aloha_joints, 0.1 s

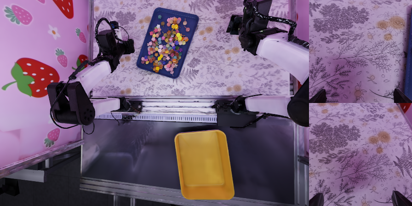R joints 11 86 43 -2 22 10, 392 -298 109, 72 -26 -65, -22 -97 14, 81. L joints -2 81 32 6 0 0, 361 285 76, 73 -4 -68, -4 -100 1, 81. Camera 5 6 701, 2 17 -98, 1 -98 -17
[-0.039, 1.407, 0.559, 0.104, -0.007, -0.003, 0.87, 0.197, 1.496, 0.755, -0.033, 0.377, 0.168, 0.87]

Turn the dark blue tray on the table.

[-0.066, 1.388, 0.668, -0.195, -0.002, 0.036, 0.71, 0.282, 1.572, 0.973, -0.403, 0.404, 0.357, 0.71]
